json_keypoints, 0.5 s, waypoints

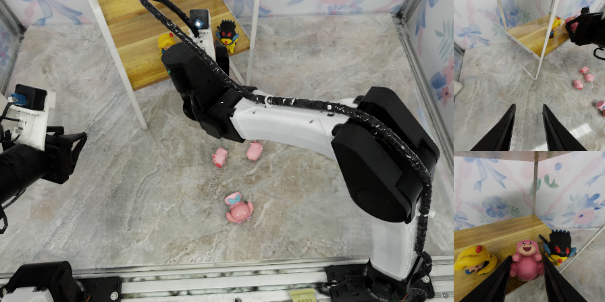R 456 20 197, 97 -4 -24, -4 -100 -1, 46. L 253 261 202, 78 -27 -56, -34 -94 -1, 45. Camera -41 -4 701, 45 -2 -89, -5 -100 0
{"right": {"points": [339.6, 24.6, 225.5, 457.4, 53.0, 197.2, 454.7, -12.8, 196.7]}, "left": {"points": [159.8, 294.0, 270.1, 242.2, 230.5, 202.0, 264.2, 291.7, 202.6]}}

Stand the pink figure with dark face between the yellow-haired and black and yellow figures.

{"right": {"points": [351.6, 28.6, 216.5, 468.6, 59.4, 189.3, 468.1, -2.9, 188.1]}, "left": {"points": [159.9, 293.6, 265.6, 239.9, 228.2, 196.4, 263.3, 288.9, 196.6]}}
